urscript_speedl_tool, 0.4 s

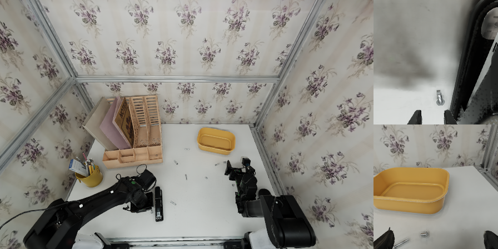R 282 764 432, 6 20 98, 100 6 -8, 88. L -172 845 231, 17 98 -6, 97 -15 21, 20. Camera 883, 1 73 68, 100 -2 0

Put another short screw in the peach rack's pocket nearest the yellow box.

speedl(in_tool([0.000, 0.000, 0.000, 0.00, 0.00, 0.00]), a=5) # right
rq_move(0) # right
speedl(in_tool([-0.011, 0.002, 0.020, -0.01, -0.01, -0.01]), a=5) # left
rq_move(197) # left
